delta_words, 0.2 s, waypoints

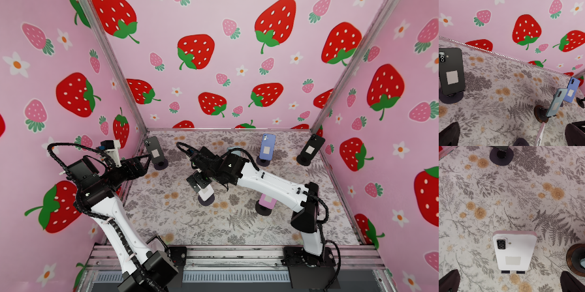R -76 643 374, -42 80 43, 69 -2 72, 95. L -296 544 379, 33 35 88, 87 -47 -14, 95. Camera 888, 0 77 63, 100 0 0

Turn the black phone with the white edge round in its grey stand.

R right 19 up 35 near 13 tipright 1 open 1 L right 0 tipaway 0 open 1
